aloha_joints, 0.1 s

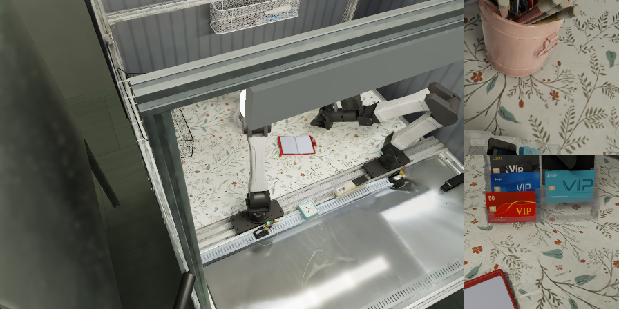R joints 37 70 23 20 -4 -2, 265 -92 90, 67 60 -44, 66 -75 0, 0. L joints -19 126 106 -30 24 10, 493 70 100, 42 -57 -71, -66 -73 20, 6. Camera -483 624 1173, 55 -24 -80, -40 -91 0
[-0.332, 2.205, 1.843, -0.515, 0.415, 0.173, 0.08, 0.642, 1.216, 0.409, 0.348, -0.075, -0.035, 0.00]

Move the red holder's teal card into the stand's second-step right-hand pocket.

[-0.328, 2.098, 1.797, -0.530, 0.421, 0.174, 0.20, 0.642, 1.216, 0.409, 0.348, -0.075, -0.035, 0.00]
